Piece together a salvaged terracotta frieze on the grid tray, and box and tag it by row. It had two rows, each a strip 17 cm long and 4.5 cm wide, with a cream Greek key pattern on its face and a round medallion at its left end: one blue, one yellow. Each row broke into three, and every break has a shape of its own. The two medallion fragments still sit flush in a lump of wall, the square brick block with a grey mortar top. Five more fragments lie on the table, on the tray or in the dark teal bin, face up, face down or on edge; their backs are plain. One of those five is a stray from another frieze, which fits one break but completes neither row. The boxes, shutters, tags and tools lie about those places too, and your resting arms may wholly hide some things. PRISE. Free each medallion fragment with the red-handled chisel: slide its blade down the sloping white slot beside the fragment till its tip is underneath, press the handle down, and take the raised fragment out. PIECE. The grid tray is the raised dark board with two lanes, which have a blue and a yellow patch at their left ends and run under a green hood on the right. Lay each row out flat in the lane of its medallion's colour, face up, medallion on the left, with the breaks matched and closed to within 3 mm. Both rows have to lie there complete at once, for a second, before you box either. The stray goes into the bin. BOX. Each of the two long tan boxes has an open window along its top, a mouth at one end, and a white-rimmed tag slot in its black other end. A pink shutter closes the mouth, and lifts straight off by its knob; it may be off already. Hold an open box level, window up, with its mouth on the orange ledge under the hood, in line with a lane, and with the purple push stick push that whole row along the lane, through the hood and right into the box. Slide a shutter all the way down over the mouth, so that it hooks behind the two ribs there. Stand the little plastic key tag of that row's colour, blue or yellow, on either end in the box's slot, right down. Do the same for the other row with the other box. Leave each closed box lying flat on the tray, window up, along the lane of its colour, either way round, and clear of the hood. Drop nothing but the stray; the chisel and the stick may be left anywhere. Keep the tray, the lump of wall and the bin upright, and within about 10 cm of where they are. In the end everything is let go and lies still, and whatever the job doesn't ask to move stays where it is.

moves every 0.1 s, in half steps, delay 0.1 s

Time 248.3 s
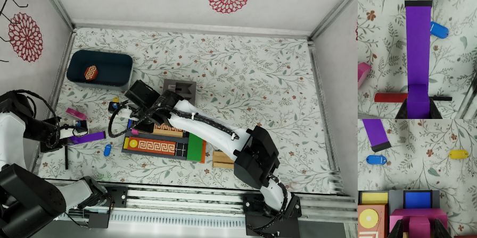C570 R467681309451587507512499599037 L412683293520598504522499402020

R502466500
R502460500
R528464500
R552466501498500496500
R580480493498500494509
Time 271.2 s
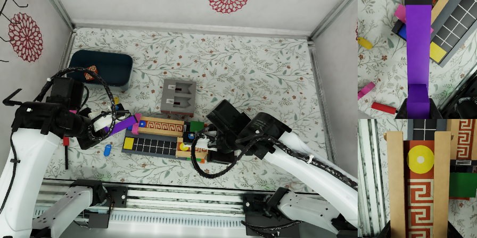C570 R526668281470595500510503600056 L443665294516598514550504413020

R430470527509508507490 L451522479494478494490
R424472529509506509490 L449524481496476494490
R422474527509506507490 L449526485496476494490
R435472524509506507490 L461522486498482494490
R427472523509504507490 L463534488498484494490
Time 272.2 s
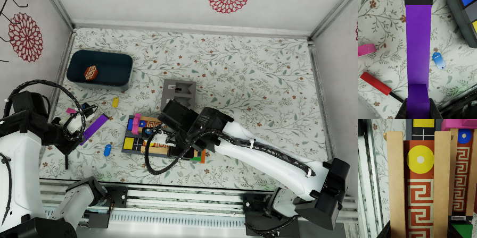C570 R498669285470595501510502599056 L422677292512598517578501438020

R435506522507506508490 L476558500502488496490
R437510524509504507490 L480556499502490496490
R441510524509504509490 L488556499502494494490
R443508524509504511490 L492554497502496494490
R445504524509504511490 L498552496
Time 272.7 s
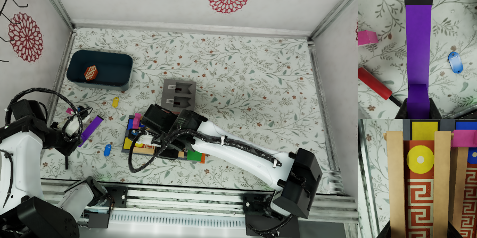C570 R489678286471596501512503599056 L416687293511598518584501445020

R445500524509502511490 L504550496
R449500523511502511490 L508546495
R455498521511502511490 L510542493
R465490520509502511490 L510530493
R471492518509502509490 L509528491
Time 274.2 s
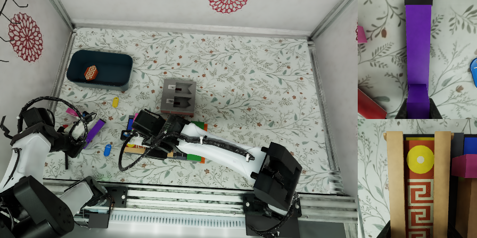C570 R482687288469595503512501599056 L415699294510598520584503445020

R491488511504502504490 L515512485497502492490
R493488509 L515512483497502492523
R492488507 L515512483497502492523
R492488507 L513510485498502494517
R492488505 L511506489
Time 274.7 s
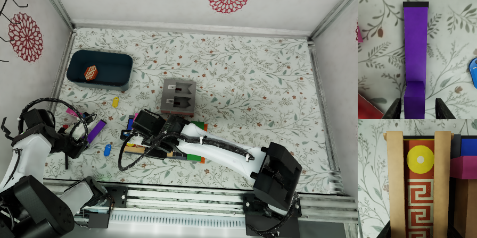C570 R481687288468595504513500599056 L416700293512597520584501445042

R494490504 L506502494
R496492502 L504500496
R498496500
hold
hold
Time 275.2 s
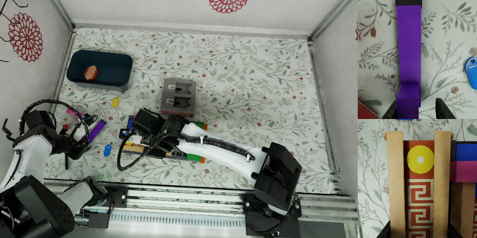C570 R480686289467594505513499599056 L417700293512597520583501445042

hold
hold
hold
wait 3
R504506502 L496486502
R506510506 L494472502
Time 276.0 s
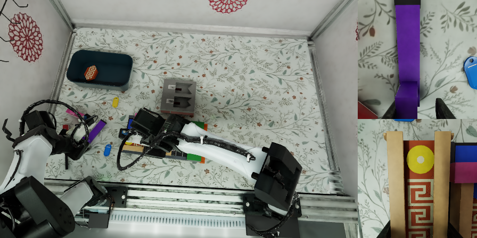C570 R480685289467594505513499599056 L417700292513597519583500445042

R506514506 L490458507
R504520506 L485448513
R504520502 L480446525502496500500
R504518502 L476448534502496500500
R506518502 L475460550504494498500
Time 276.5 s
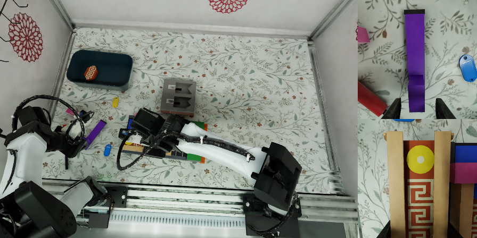C570 R480686289466594505513499599056 L415692295512597520583501445042

R506518502 L474476562504492496500
R506516502500500498514 L476488566506488494500
R506516502500500498511 L475488572508488495500
R506514502500500498509 L473486576512488497500
R510514499 L473484580514488499500
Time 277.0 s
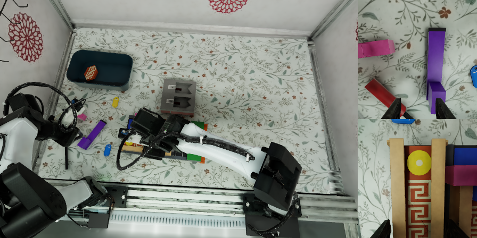C570 R479686290465594506513499599066 L411690302514597520586498449042

R510512499 L473486576514488499500
R508508499 L475488574512488499500
R506504500 L474488570512490499500
R504504500 L476488570512490499500
R504504500 L478488564512490499500
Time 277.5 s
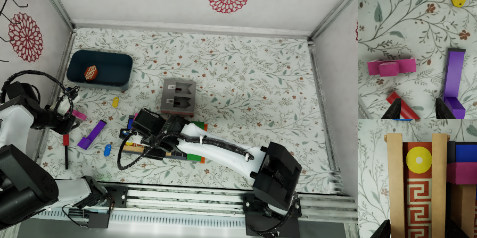C570 R480687290466594505513499599066 L407689313514596525589499454042

R504504500 L480490559512492499500
R504504498 L483490549510494499500
R504504498 L485492545510494501500
R504504498 L487494543510496501500
R504502498 L487496545510496501500
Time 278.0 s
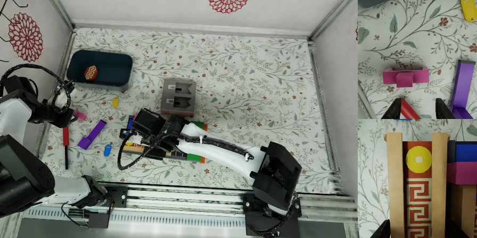C570 R480687290466594505513499599066 L405689318514595527590499457042

L487494541508496501500
L487496541508496501500
L486498539508496501500
L486500539508496501500
L488498535508498501500
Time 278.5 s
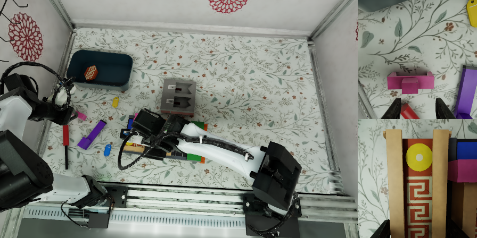C570 R481687289467594505513499599066 L404691321514595528591499459042

L490492533508498501500
L492490531508500501500
L492490529508500501500
L492492527508500501500
L494494526508500501500
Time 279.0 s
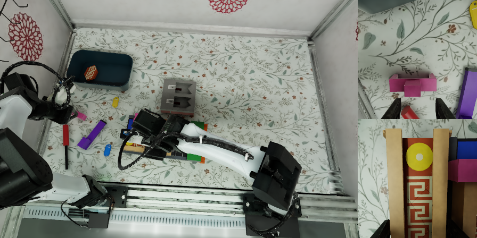C570 R481687289467594505513499599066 L403690322514595528591499459042

L493494522506498502500
L495496516
L497498508
hold
hold
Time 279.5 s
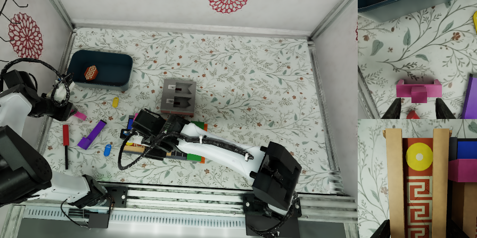C570 R481688289467594505513499599066 L403690325513594531591501460042

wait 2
R498484500 L502510498
R500468500 L502520498
R498452500 L500528496
R492434505 L499538490
R512428507502500506500 L503542486
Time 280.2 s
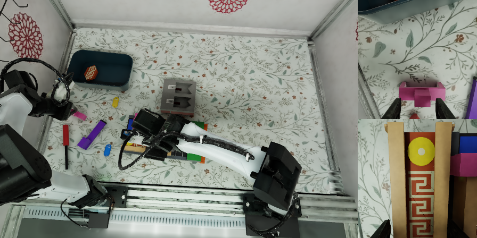C570 R482686289469595504513500599066 L402691326512594532592502460042

R536430506 L503542488
R568446504 L501530490
R586452502 L501520492
R570462499500498506500 L501512490
R564468500501496508500 L501512488
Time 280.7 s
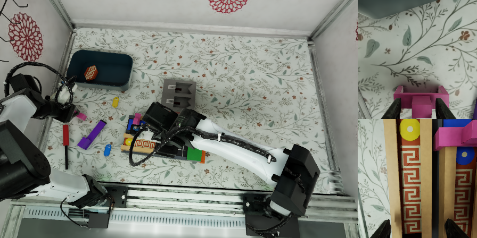C570 R494679291471596505515499599066 L402695326512594532592502460042

R562472498501496508500 L503512486
R552476495501496508500 L503512486
R552470501503496512500 L505510488
R556470500503494512500 L502504494
R542476499501494512500
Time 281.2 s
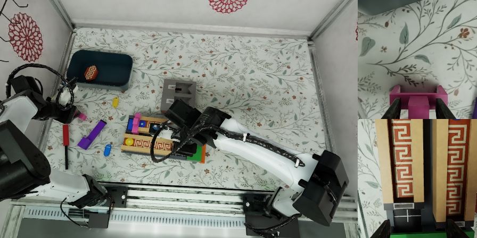C570 R508679291472596505515499599066 L403697324513594531592500460042

R544474501501496512500 L498500498500500500484
R548476499501494510500 L498500498500500500484
R564480496501494510500 L498500496500500500473
R570476499503496510500 L498500496500500500482
R566478496501494508500 L498500496500500500487
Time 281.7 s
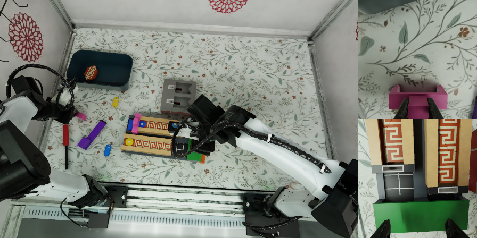C570 R520679292471596505516499599066 L403697324513594531592500460022

R562480494501494508500 L500500496500500500487
R558484492498492506500 L500500498498498500487
R559486490498492506500
R553484491498492506500 L500490498
R551486489498494506500 L500480498
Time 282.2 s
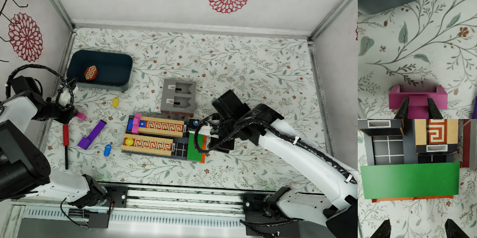C570 R535677294471596506516498599066 L403697324514594531591500459021

R547486487498494506500 L500470498
R545488487498494506500 L500460498
R541488487498492506500 L513444491500510502490
R537488488499492508500 L527430490504520504490
R533488488497492508500 L549430479504536504490
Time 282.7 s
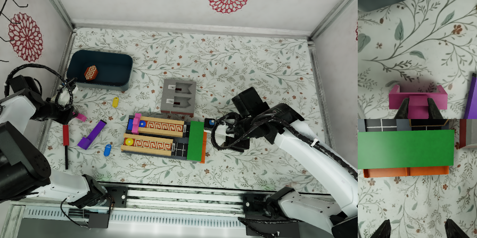C570 R546677294471596507516498599066 L404693322515595529591498458021

R529488486497494508500 L566438470504546502490
R525488486498494506500 L580450465502554500490
R521490485498494506500 L585456458500558498490
R519490485498494506500 L589464450498558498490
R517490487496496506500 L589468444498560498490
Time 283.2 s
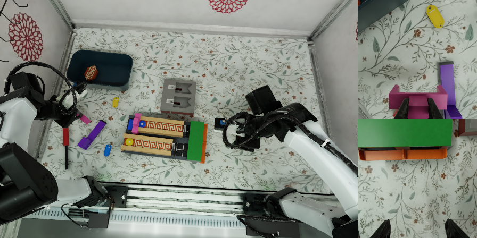C570 R552677294471596506515498599066 L415685317520594526576502436021

R507490488496496506500 L588468442498558496490
R499488486497496508500 L587466444498558496490
R493488486499496508500 L585468446498556496490
R493488488499498508500 L583470445496554496490
R493488488499498508500 L577472445496550496490
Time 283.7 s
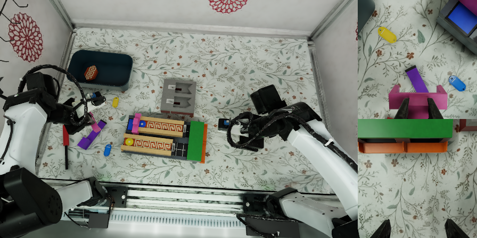C570 R555677294471596506513498599066 L431679309528594517546502411021

R493490488499500508500 L573474447496548496490
R495492490498500506500 L567474450496544496490
R495496492 L565474452496542496490
R498498496 L559474454496540496490
L557474456496538496490
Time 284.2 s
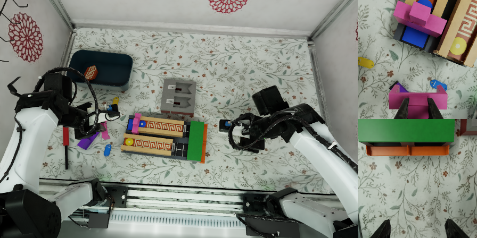C570 R554675293468595505513499599066 L443675302531595508519502402021

L552472461496534496490
L548470465498532498490
L533472476500522498490
L531472480502520498490
L529474480500518496490
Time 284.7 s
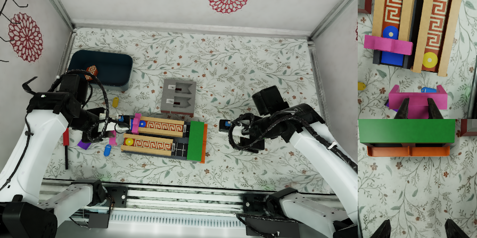C570 R554675293468595505513499599066 L450674296532595501502500400021

L527474482500516496490
L525476484500516496490
L523480486502514498490
L525482484502514498490
L519482487502510498490
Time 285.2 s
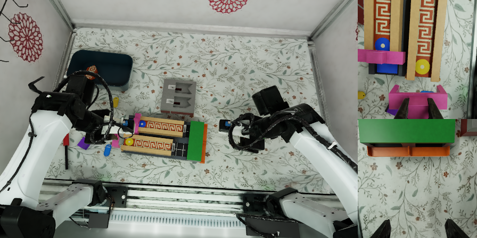C570 R554675293468595505513499599066 L454673294532595498492500400021

L515488489500508498490
L515494489500508498490
L515496489500508498490
L511496489498506498490
L507496490
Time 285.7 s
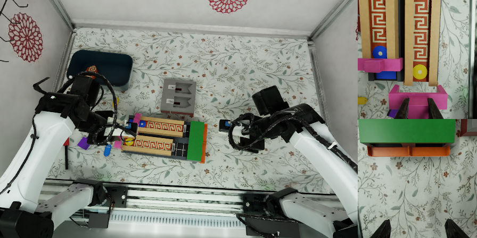C570 R554675293468595505513499599066 L456673293532595497488501401022

L507496490
L507496490
L507496490
L505496492
L504496494
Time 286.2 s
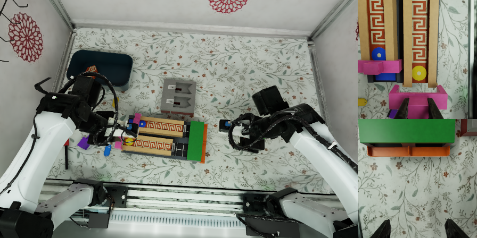C570 R554675293468595505513499599066 L456673293532595496487501401022

L502496496
L502496496
L502498498
hold
hold
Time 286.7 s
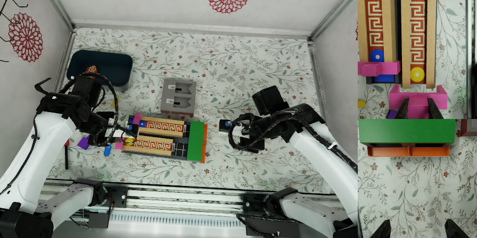C570 R554675293468595505513499599066 L457672292533594495487500401022

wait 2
L500504500
L500508500
L500512500
L500518500
L500516500
L500512502
L500512504
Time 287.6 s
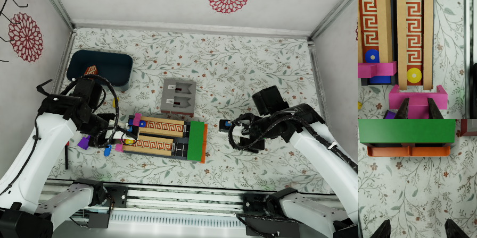C570 R554675293468595505513499599066 L457674291532594494487499401022

L500514504
L500518504
L500518506
L500522506
L500524506
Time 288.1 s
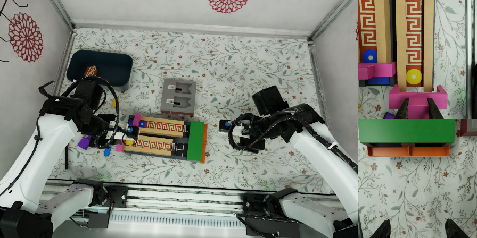C570 R554675293468595505513499599066 L457676291533594495487499401022

L500528504
L498534504
L498536504
L498542504
L496546504
